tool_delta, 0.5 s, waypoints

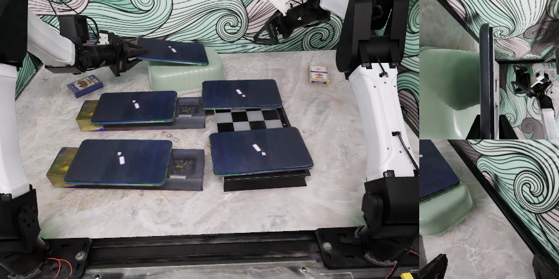R 155 377 852, -73 52 45, 49 -7 87, 90. L -202 395 760, 79 24 57, 27 -96 2, 17. Camera 508, -2 70 71, 100 2 0

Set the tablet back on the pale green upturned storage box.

R500500500500500500501 L493469502517499503507
